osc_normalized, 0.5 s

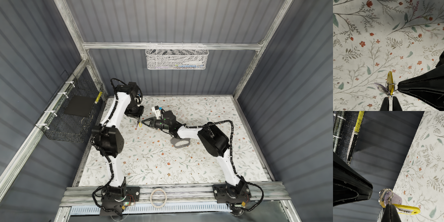R 377 195 154, 24 97 -10, 36 -18 -92, 1. L 385 224 189, 6 -13 -99, -19 -97 11, 7. Camera -119 67 876, 63 -2 -78, -3 -100 1

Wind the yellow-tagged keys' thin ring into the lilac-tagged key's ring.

[0.000, -0.001, 0.002, 0.000, 0.000, 0.000, 1.00, -0.003, -0.005, 0.002, 0.000, 0.000, 0.000, 0.87]
